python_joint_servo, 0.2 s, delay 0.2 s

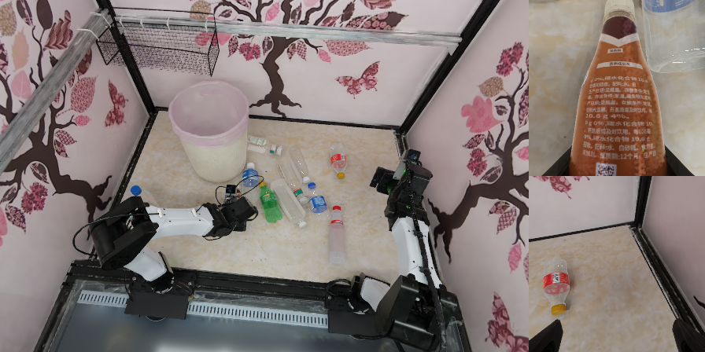R joints -15 64 41 -7 -1 0, 349 -397 208, 84 -22 -49, -25 -97 0, 89. L joints -53 87 38 -21 -24 -50, 232 118 32, 52 1 -85, 3 -100 1, 58. Camera -156 -14 935, 54 3 -84, 9 -100 2
right.servo_j([-0.266, 1.110, 0.719, -0.131, -0.010, 0.000])
right.gripper.move(0.089)
left.servo_j([-0.920, 1.515, 0.665, -0.370, -0.419, -0.871])
left.gripper.move(0.058)

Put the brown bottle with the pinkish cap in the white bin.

left.servo_j([-0.823, 1.068, 0.722, -0.827, -0.412, -0.787])
left.gripper.move(0.017)
